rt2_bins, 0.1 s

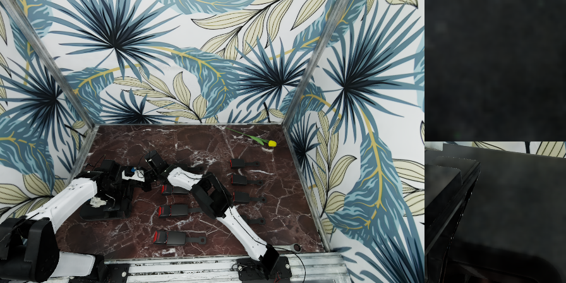R 330 254 55, -21 90 -37, 97 24 3, 0. L 241 254 62, 2 -13 -99, 100 3 1, 92. Camera -74 -72 894, 61 -6 -79, -4 -100 4

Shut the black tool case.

0 127 128 131 125 130 128 255 122 129 137 129 133 129 0
